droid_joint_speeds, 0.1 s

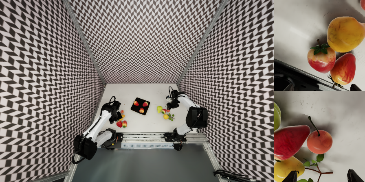R joints -2 91 65 -65 -1 -19, 270 -311 90, -3 0 -100, 28 -96 0, 58. L joints -17 59 47 -78 -1 -49, 134 264 116, 0 0 -100, 51 -86 0, 67. Camera -118 59 882, 63 1 -78, 0 -100 -1

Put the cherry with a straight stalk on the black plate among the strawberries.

[0.00, 0.07, -0.30, 0.39, 0.00, 0.00, 0.38, 0.00, 0.00, 0.00, 0.00, 0.00, 0.00, 0.25]
